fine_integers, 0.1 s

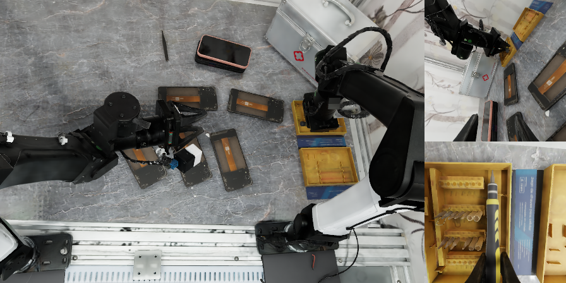R 287 -395 35, -1 -29 -96, -100 -1 1, 15. L 246 -66 135, 26 -94 -21, -46 7 -88, 42. Camera -8 10 707, 34 -17 -93, -6 -99 15
28671,-39510,3528,20737,-20511,2925,1507,24580,-6613,13500,8210,-22155,19029,4242

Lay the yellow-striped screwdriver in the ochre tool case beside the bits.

28838,-39500,3423,20764,-20482,2975,0,24573,-6605,13485,8188,-22159,19010,4230
